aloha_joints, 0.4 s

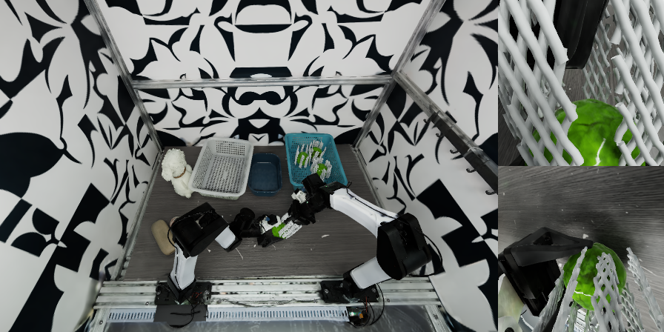R joints 23 89 59 -50 -35 33, 237 -101 104, -8 58 -81, -14 -81 -57, 33. L joints -45 113 33 57 34 13, 220 -60 39, 12 -93 -35, -99 -13 1, 67. Camera -127 63 907, 63 0 -78, -1 -100 0
[-0.785, 1.969, 0.576, 0.989, 0.597, 0.232, 0.73, 0.395, 1.545, 1.033, -0.877, -0.608, 0.581, 0.36]

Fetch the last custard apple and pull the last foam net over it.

[-0.785, 1.969, 0.576, 0.991, 0.597, 0.232, 0.61, 0.412, 1.554, 1.009, -0.841, -0.605, 0.736, 0.37]
